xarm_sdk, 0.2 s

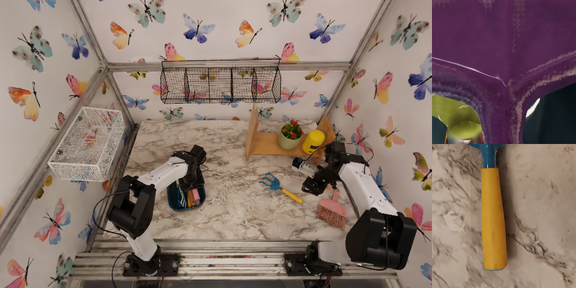R 265 -319 139, 17 18 -97, 75 -66 1, 52. L 293 158 73, 9 -3 -100, 29 -95 5, 22. Camera -108 55 894, 62 0 -79, 0 -100 -1
right.set_servo_cartesian([265.3, -319.3, 138.8, 179.4, -14.3, 48.9])
right.set_gripper_position(471)
left.set_servo_cartesian([292.9, 158.2, 72.8, 177.0, -4.7, 17.3])
left.set_gripper_position(198)

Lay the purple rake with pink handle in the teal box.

right.set_servo_cartesian([260.4, -319.2, 138.7, 180.3, -13.6, 48.7])
left.set_servo_cartesian([285.4, 166.2, 69.1, 180.2, -3.4, 17.5])
left.set_gripper_position(0)
